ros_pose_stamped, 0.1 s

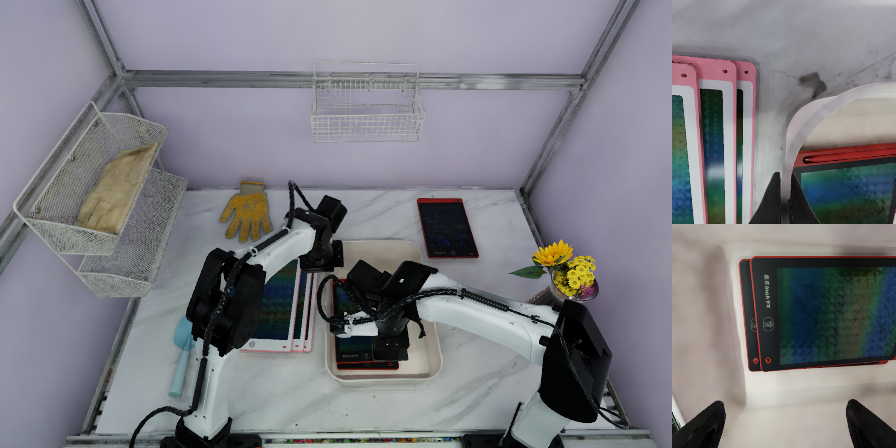R 207 -48 118, 13 2 -99, 99 3 13, 84. L 410 76 69, 23 -13 -97, 1 -99 13, 4. Camera -126 65 895, 63 -1 -77, -1 -100 1
right_pose: {position: {x: 0.2075, y: -0.0475, z: 0.1178}, orientation: {x: 0.696, y: 0.715, z: 0.051, w: 0.041}}
right_gripper: {position: 0.0840}
left_pose: {position: {x: 0.4104, y: 0.0760, z: 0.0689}, orientation: {x: 0.991, y: 0.012, z: 0.114, w: 0.067}}
left_gripper: {position: 0.0042}

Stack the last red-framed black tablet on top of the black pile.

right_pose: {position: {x: 0.1965, y: -0.0526, z: 0.1062}, orientation: {x: 0.706, y: 0.707, z: 0.024, w: 0.032}}
right_gripper: {position: 0.0847}
left_pose: {position: {x: 0.4105, y: 0.0761, z: 0.0688}, orientation: {x: 0.991, y: 0.012, z: 0.114, w: 0.067}}
left_gripper: {position: 0.0000}
